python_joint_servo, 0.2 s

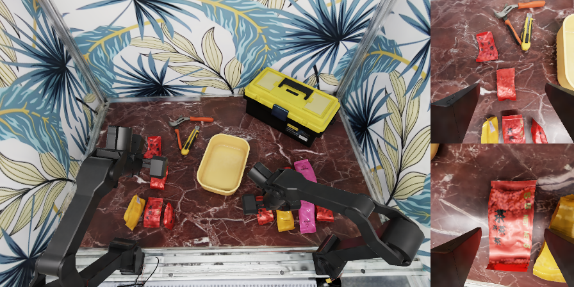R joints 45 83 45 -46 0 38, 171 -135 39, 7 7 -100, 11 -99 -6, 71. L joints -9 60 58 -53 0 1, 269 264 202, 56 -9 -82, -17 -99 -1, 76. Camera -109 24 869, 55 2 -83, 0 -100 -2
right.servo_j([0.779, 1.452, 0.785, -0.806, -0.001, 0.668])
right.gripper.move(0.071)
left.servo_j([-0.151, 1.047, 1.018, -0.932, 0.002, 0.022])
left.gripper.move(0.076)

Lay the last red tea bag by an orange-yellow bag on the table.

right.servo_j([0.774, 1.403, 0.861, -0.934, 0.000, 0.663])
